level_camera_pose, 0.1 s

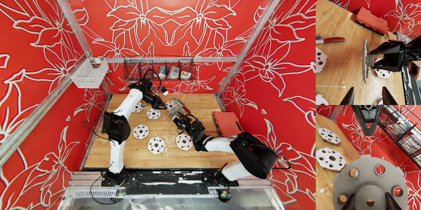R 136 617 419, -48 9 87, 60 -69 41, 42. L 41 553 453, 82 56 -10, 15 -38 -91, 36. Camera 791, -1 76 64, 100 1 0
R534654355452509587560431541042 L510638363582556490515462409036

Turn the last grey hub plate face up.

R534651355451505587562431538000
